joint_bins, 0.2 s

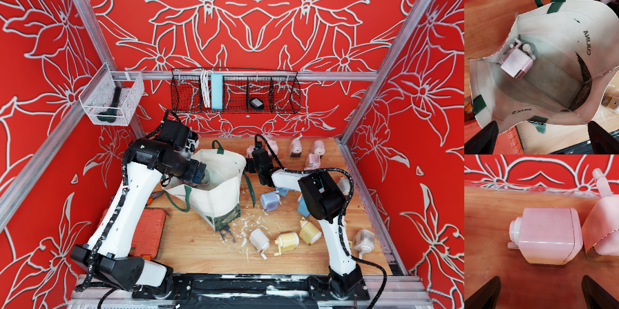R joints 30 131 86 10 20 13, 543 -53 53, 83 10 -55, 12 -99 1, 84. L joints -16 81 100 -81 0 2, 288 209 302, 43 -15 -89, -33 -94 0, 92. Camera -135 67 880, 65 0 -76, 0 -100 0

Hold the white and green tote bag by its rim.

128 127 128 128 129 129 231 128 128 128 128 128 128 255
